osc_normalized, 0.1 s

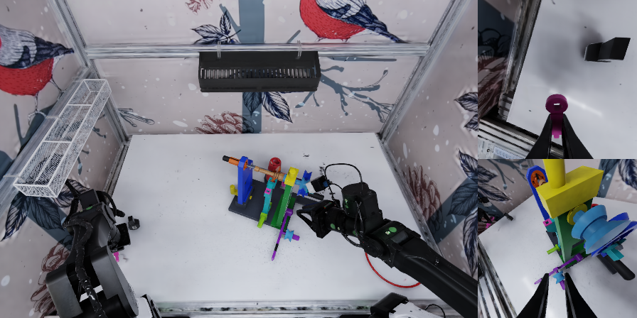R 261 -112 190, 55 62 -56, 63 -75 -21, 23. L 211 446 71, 10 19 -98, 40 -90 -13, 13. Camera -126 71 876, 65 0 -76, -1 -100 0

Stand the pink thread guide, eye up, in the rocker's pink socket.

[0.000, 0.000, 0.000, 0.000, 0.000, 0.000, 0.48, -0.004, 0.002, 0.000, -0.001, 0.004, 0.001, 0.81]
